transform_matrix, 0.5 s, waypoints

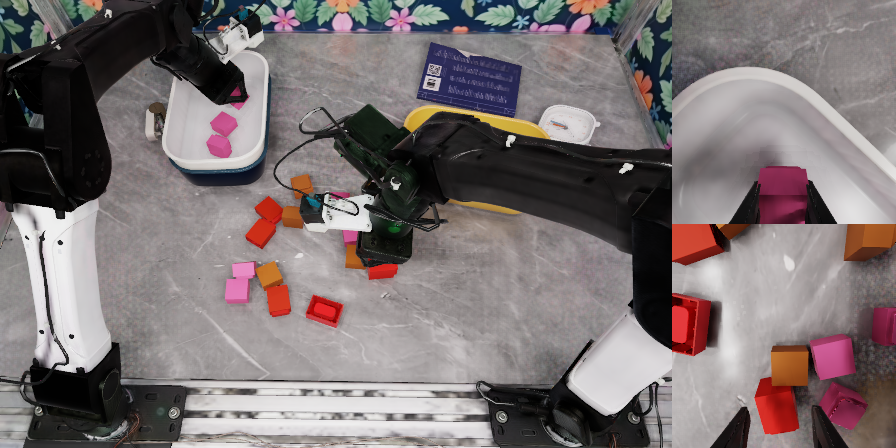R 220 -47 68, 1 23 -97, 99 -11 -1, 44. L 516 182 76, 33 -31 -89, -71 -71 -1, 31. Camera -90 -6 701, 48 1 -88, 1 -100 -1
right matrix: 0.107 0.994 0.014 0.220 0.968 -0.107 0.225 -0.047 0.225 -0.011 -0.974 0.068; gripper: 0.044
left matrix: 0.627 -0.706 0.328 0.516 -0.634 -0.708 -0.312 0.182 0.453 -0.012 -0.891 0.076; gripper: 0.031

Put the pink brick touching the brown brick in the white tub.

right matrix: 0.107 0.994 0.012 0.220 0.969 -0.107 0.224 -0.047 0.224 -0.012 -0.975 0.068; gripper: 0.043
left matrix: 0.626 -0.711 0.319 0.514 -0.628 -0.703 -0.334 0.177 0.462 0.008 -0.887 0.072; gripper: 0.000
